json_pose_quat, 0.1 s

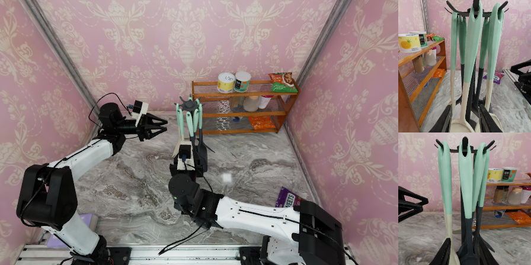R 286 -19 297, 100 -3 -1, -3 -100 1, 33. L 396 79 292, 6 -100 -1, -100 -6 3, 34. Camera -47 -55 795, 63 0 -78, 0 -100 0
{"right": {"position": [0.286, -0.019, 0.297], "rotation": [0.012, 0.710, -0.008, 0.704], "gripper": 0.033}, "left": {"position": [0.396, 0.079, 0.292], "rotation": [0.489, 0.526, -0.479, 0.504], "gripper": 0.034}}

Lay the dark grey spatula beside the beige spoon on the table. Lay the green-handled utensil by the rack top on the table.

{"right": {"position": [0.288, -0.020, 0.302], "rotation": [0.019, 0.707, -0.012, 0.707]}, "left": {"position": [0.393, 0.077, 0.298], "rotation": [0.498, 0.514, -0.487, 0.500]}}
